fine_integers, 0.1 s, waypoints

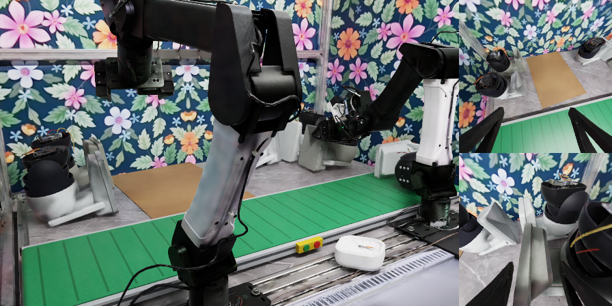R 441 -381 126, 92 -5 -38, -13 -98 -18, 69. L 334 294 315, 79 -22 -58, -27 -96 0, 96. Camera -436 544 411, 81 -51 -27, -53 -85 1
44132,-38131,12555,-25274,3139,-17090,6934,33414,29422,31467,26570,-3719,13758,9568

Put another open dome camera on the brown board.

45269,-38314,12805,-25081,3306,-17383,7020,33398,29393,31449,26565,-3797,13828,9618
